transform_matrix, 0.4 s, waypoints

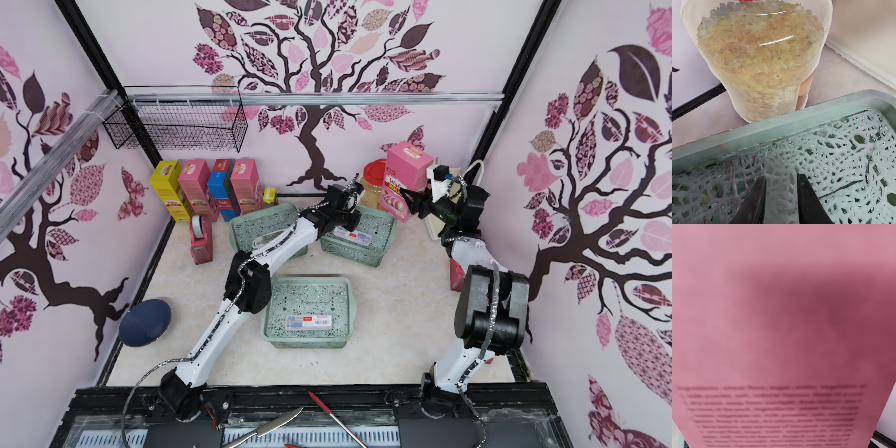R 493 -282 301, 77 63 0, 63 -77 1, 60. L 548 -136 120, 61 -52 -60, -65 -76 0, 22. Camera -128 -59 891, 64 -1 -77, -1 -100 0
right matrix: -0.002 0.635 0.773 0.493 0.006 -0.773 0.635 -0.282 1.000 0.006 -0.003 0.301; gripper: 0.060
left matrix: 0.453 -0.651 0.609 0.548 -0.386 -0.759 -0.524 -0.136 0.803 0.003 -0.595 0.120; gripper: 0.022

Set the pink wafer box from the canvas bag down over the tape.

right matrix: -0.001 0.635 0.773 0.493 0.006 -0.773 0.635 -0.282 1.000 0.005 -0.003 0.299; gripper: 0.020
left matrix: 0.444 -0.659 0.607 0.547 -0.386 -0.752 -0.535 -0.139 0.809 0.003 -0.588 0.121; gripper: 0.000
